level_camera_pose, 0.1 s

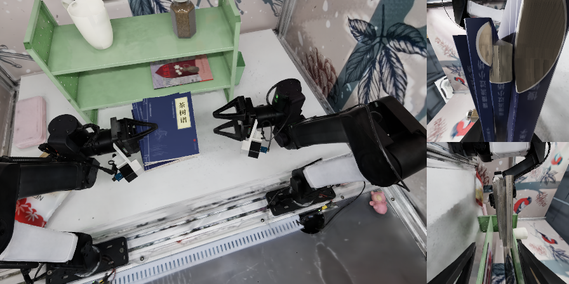R 16 524 356, -99 1 -15, -2 -100 6, 65. L -149 510 322, 97 -1 26, 0 100 4, 28. Camera 714, 0 87 49, 100 0 0
R504631339401501485498400506065 L463628330597499526500600504028

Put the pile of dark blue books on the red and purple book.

R503631349400509499491407536066 L462627332596500529500600500000
